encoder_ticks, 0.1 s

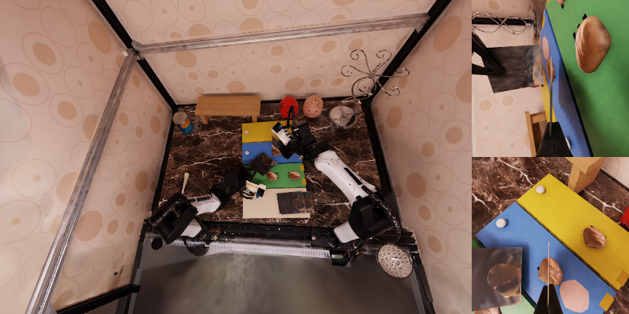R joints 31 96 74 -27 -12 -15, 390 -75 160, 46 47 -76, 71 -70 0, 2. L joints -42 89 21 48 1 90, 290 41 100, 69 -64 -34, -25 23 -94, 2. Camera 0 0 962, 37 15 -92, 5 -99 -14
2398,3145,2885,1736,1910,1873,2,1567,3064,2290,2598,2064,3075,2

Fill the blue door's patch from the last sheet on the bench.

2393,3157,2894,1738,1891,1858,0,1569,3063,2290,2590,2064,3080,0
